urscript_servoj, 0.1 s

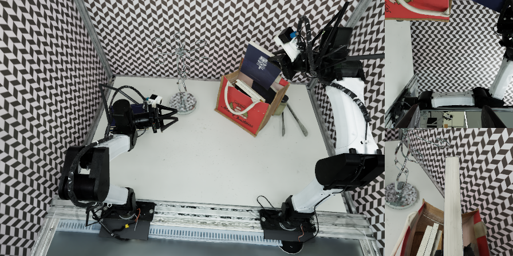R joints 1 94 111 -46 -39 -41, 434 -190 409, 66 63 -39, 75 -57 34, 13. L joints 0 79 32 47 75 -89, 297 141 240, 25 -97 0, 0 0 100, 46. Camera -170 45 867, 55 3 -83, 6 -100 0
servoj([0.0100, 1.6394, 1.9401, -0.8084, -0.6803, -0.7182]) # right
rq_move(218) # right
servoj([-0.0047, 1.3707, 0.5539, 0.8173, 1.3089, -1.5549]) # left
rq_move(129) # left

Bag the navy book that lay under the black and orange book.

servoj([-0.0047, 1.6181, 1.7332, -0.6312, -0.6948, -0.7031]) # right
rq_move(255) # right
rq_move(130) # left
